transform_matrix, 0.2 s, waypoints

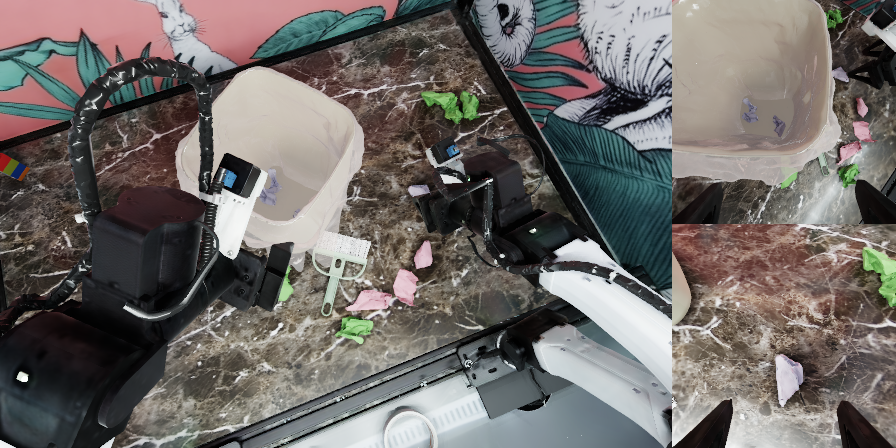R 302 -270 95, 64 7 -76, 13 -99 1, 74. L 277 43 300, 44 -47 -77, -72 -69 1, 91. Camera 131 -10 750, 26 -10 -96, -36 -93 0
right matrix: 0.753 0.130 0.645 0.302 0.107 -0.991 0.075 -0.270 0.649 0.013 -0.761 0.095; gripper: 0.074
left matrix: 0.533 -0.724 0.438 0.277 -0.553 -0.690 -0.467 0.043 0.640 0.007 -0.768 0.300; gripper: 0.091

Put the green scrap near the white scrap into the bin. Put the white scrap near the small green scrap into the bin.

right matrix: 0.706 0.173 0.686 0.305 0.128 -0.985 0.117 -0.272 0.696 0.006 -0.718 0.083
left matrix: 0.494 -0.765 0.413 0.240 -0.573 -0.643 -0.507 0.044 0.654 0.014 -0.756 0.279
